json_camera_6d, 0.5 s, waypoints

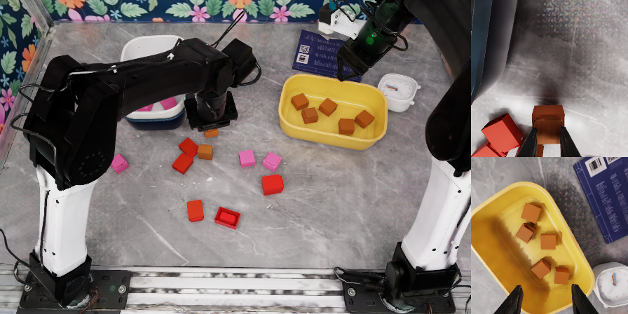R 240 -186 717, -16 34 93, 70 -62 35, 49. L -59 -75 790, -9 30 95, 96 -23 16, 24. Camera 701, -1 -48 -88
{"right": {"position": [0.240, -0.186, 0.717], "rotation": [-0.698, -0.702, 0.138, 0.698, -0.624, 0.352], "gripper": 0.049}, "left": {"position": [-0.059, -0.075, 0.790], "rotation": [-0.263, -0.928, 0.264, 0.960, -0.227, 0.161], "gripper": 0.024}}

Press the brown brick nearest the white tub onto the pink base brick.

{"right": {"position": [0.240, -0.186, 0.717], "rotation": [-0.698, -0.702, 0.139, 0.698, -0.624, 0.352], "gripper": 0.050}, "left": {"position": [-0.125, -0.101, 0.692], "rotation": [-0.401, -0.889, 0.222, 0.912, -0.366, 0.183], "gripper": 0.000}}
